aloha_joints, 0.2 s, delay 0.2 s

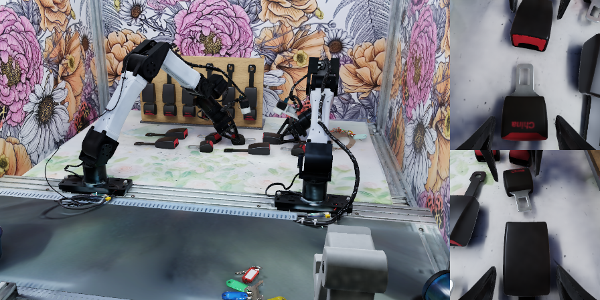R joints -2 147 116 -69 -52 -103, 455 -194 21, -8 79 -61, 100 10 0, 65. L joints -31 131 93 -22 24 35, 424 -34 30, 19 -59 -79, -96 -29 -1, 65. Camera -1079 -254 595, 91 16 -38, 17 -99 0
[-0.539, 2.280, 1.619, -0.378, 0.425, 0.609, 0.71, -0.031, 2.559, 2.027, -1.197, -0.909, -1.797, 0.71]

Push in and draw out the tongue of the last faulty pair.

[-0.539, 2.303, 1.618, -0.360, 0.432, 0.613, 0.72, -0.033, 2.556, 2.028, -1.197, -0.914, -1.801, 0.71]
